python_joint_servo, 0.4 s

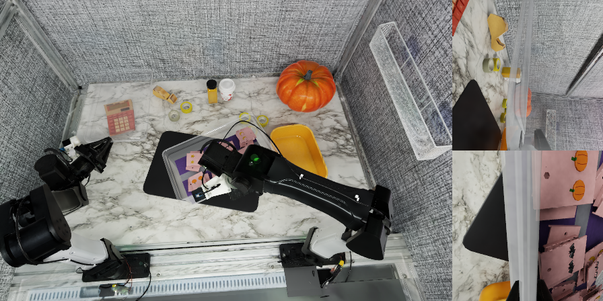R joints 59 85 80 -68 13 -56, 197 -57 188, 34 11 -93, 86 35 36, 11. L joints 27 92 26 55 60 -82, 366 328 154, 83 -55 -9, 9 -3 100, 13. Camera -87 -25 889, 47 -3 -88, -6 -100 0
right.servo_j([1.029, 1.481, 1.390, -1.186, 0.235, -0.972])
right.gripper.move(0.011)
left.servo_j([0.464, 1.600, 0.449, 0.956, 1.045, -1.425])
left.gripper.move(0.013)

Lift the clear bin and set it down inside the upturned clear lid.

right.servo_j([1.019, 1.429, 1.440, -1.165, 0.222, -1.038])
right.gripper.move(0.000)
left.gripper.move(0.000)
